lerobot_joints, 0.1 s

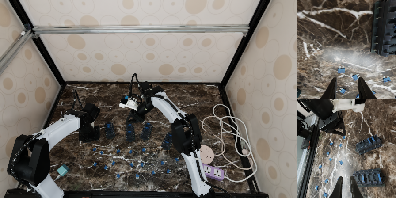R joints 27 131 118 -68 -52 -46, 364 27 155, -27 75 -61, 90 -2 -43, 14. L joints -16 101 69 -55 0 -27, 309 214 68, 5 -1 -100, 18 -98 2, 34. Camera -100 -74 929, 62 -1 -79, -2 -100 -1
{"right_j1.pos": 27.2, "right_j2.pos": 131.1, "right_j3.pos": 118.0, "right_j4.pos": -67.6, "right_j5.pos": -51.7, "right_j6.pos": -46.1, "right_grip.pos": 14, "left_j1.pos": -16.5, "left_j2.pos": 101.4, "left_j3.pos": 68.6, "left_j4.pos": -54.6, "left_j5.pos": -0.3, "left_j6.pos": -26.8, "left_grip.pos": 36}

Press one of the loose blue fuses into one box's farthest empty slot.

{"right_j1.pos": 27.3, "right_j2.pos": 132.0, "right_j3.pos": 119.3, "right_j4.pos": -72.2, "right_j5.pos": -54.9, "right_j6.pos": -47.7, "right_grip.pos": 14, "left_j1.pos": -16.8, "left_j2.pos": 101.9, "left_j3.pos": 67.8, "left_j4.pos": -56.9, "left_j5.pos": -0.3, "left_j6.pos": -27.6, "left_grip.pos": 36}
